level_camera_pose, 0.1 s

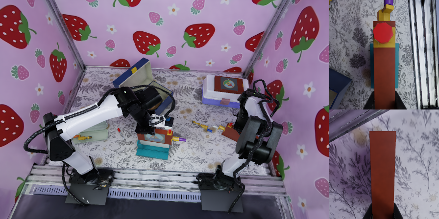R 399 813 412, 20 97 -11, -50 0 -87, 20. L -42 698 353, 33 94 -5, -16 1 -99, 20. Camera 911, 1 83 56, 100 -1 0
R600703353520597489450500413020 L490674338533594495484501401020

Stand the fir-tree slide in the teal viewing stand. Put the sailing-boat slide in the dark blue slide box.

R600703353521597489450500413000 L489671342534594496491499400000
